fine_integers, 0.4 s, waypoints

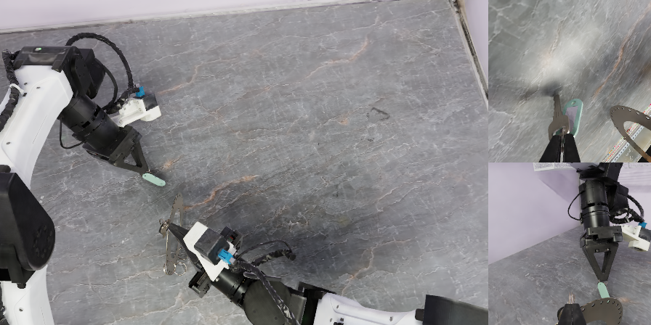R 227 99 162, 67 74 -3, 73 -67 -11, 2. L 373 177 64, -38 -42 -82, -47 -68 56, 2. Camera 127 3 741, 33 -3 -94, -11 -99 0
22706,9854,16187,-17659,-6685,-16405,169,37330,17731,6433,24483,-7950,-3331,221

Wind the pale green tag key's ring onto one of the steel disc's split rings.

22572,7137,17425,-19299,-3815,-18587,0,32947,17056,13668,27810,-8191,-3070,0
